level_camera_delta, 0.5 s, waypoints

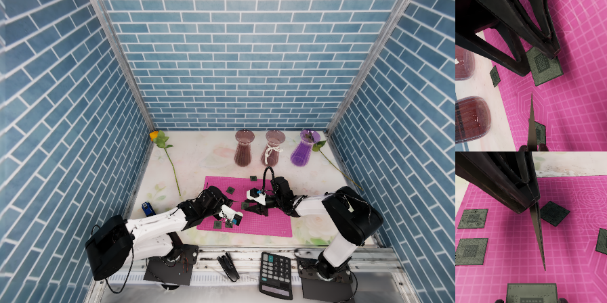R 89 829 362, -89 46 7, 9 2 100, 35. L 9 794 361, 61 63 48, -34 76 -56, 6. Camera 887, 0 77 64, 100 0 0

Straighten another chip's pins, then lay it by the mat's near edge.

R492501491501498499465 L501503497499501502494
